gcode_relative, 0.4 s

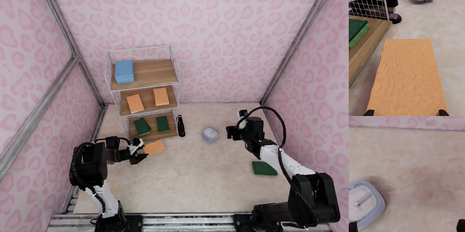R 415 -270 160, 81 7 -58, 9 -100 0, 92. L 344 221 46, 39 -83 -40, -91 -43 1, 55. Camera -113 57 894, 64 0 -77, -1 -100 -1

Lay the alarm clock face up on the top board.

T1 G91 G1 X1.2 Y-1.1 Z0.9 A0.1 B-0.1 C-0.4 S93.2
T2 G91 G1 X-17.7 Y-1.3 Z67.9 A-2.8 B-1.0 C13.9 S13.8
